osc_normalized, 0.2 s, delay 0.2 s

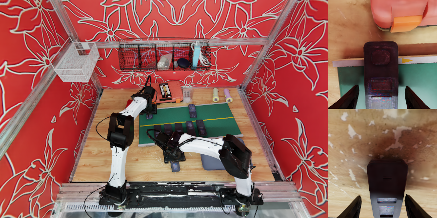R 179 26 28, -1 1 -100, 12 -99 -1, 65. L 500 182 49, 33 2 -94, 3 -100 -1, 67. Camera -99 63 864, 61 2 -79, 0 -100 -2

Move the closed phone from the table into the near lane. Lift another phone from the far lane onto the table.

[0.000, 0.000, 0.000, 0.000, 0.000, 0.000, -0.39, 0.001, -0.001, 0.005, 0.009, 0.001, -0.027, -0.46]
